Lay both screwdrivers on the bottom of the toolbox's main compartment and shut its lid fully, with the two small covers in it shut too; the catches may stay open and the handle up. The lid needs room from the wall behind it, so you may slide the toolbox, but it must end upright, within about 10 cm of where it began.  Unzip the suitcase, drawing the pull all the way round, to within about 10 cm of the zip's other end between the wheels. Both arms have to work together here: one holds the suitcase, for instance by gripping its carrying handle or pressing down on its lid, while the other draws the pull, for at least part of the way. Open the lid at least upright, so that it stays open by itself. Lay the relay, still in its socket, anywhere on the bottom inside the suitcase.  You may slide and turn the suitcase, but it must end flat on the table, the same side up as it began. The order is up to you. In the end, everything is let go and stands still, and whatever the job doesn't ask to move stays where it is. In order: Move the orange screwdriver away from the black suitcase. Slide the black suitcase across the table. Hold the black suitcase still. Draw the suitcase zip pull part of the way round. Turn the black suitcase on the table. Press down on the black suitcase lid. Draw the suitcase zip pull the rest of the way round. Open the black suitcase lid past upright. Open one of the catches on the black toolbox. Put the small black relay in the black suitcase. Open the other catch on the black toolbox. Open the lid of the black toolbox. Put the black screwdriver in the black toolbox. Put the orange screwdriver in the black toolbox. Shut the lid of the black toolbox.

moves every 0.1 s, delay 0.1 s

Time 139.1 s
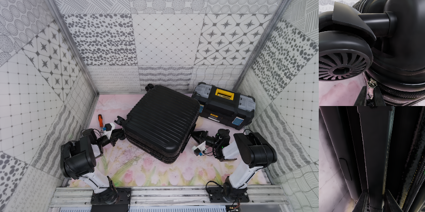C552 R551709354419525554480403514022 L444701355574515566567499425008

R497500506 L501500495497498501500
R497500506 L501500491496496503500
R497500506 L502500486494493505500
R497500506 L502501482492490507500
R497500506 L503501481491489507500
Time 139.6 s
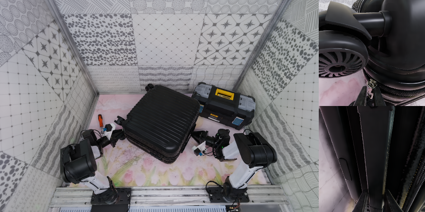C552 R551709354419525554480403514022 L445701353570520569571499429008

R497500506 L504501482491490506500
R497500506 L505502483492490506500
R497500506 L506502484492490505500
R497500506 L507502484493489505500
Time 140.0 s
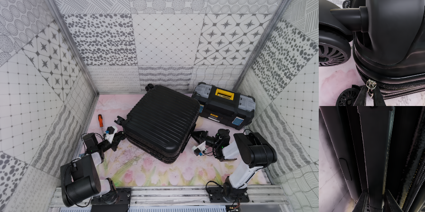C552 R551709354419525554480403514022 L446701347561530574577499436008

R497500506 L507502485493489504500
R497500506 L507502486493489503500
R497500506 L507502487493489503500
R497500506 L508502488494489503500
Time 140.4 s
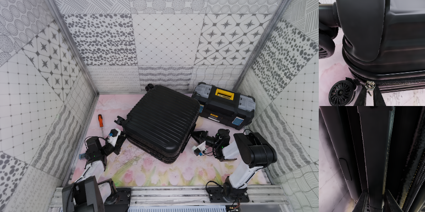C552 R551709354419525554480403514022 L450701342553536576582499443008

R497500506 L508502488494488503500
R497500506 L509502489494489502500
R498500506 L509502489494491502500
R498500506 L513503486493494503500
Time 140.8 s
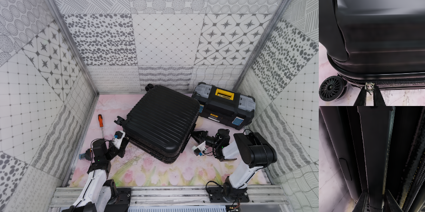C552 R551709354419525554479403514022 L456701338547542578586499448008

R498500505 L519502483493498503500
R498500505 L522503481494499503500
R498500504 L523503481494500503500
R498500504 L522503482495499503500
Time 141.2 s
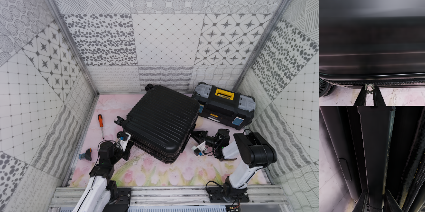C552 R551709355419525554479403514022 L462701334546546576585500448008

R498500504 L520502483495498502500
R498500504 L510501489497497502500
R498500504 L502500494498497501500
R498500504 L497499497499497501500
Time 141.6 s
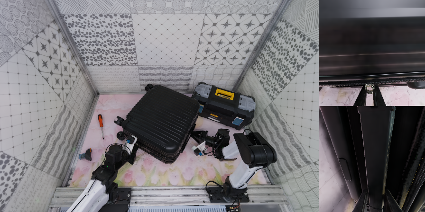C552 R551709355419525553479403514022 L470701329546548574585500447008

R498500504 L497499498
R498500504 L497499498
R498500504 L496499499
R499500504 L496499499
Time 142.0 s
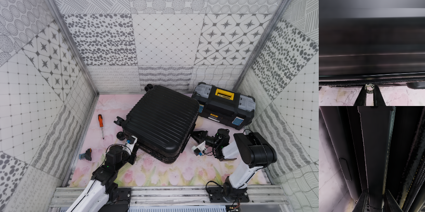C552 R551709355419525553479403514022 L470701329546548575585499448008

R499500504 L497500499
R499500504 L505499495
R499500504 L513499490
R499500504 L519499486
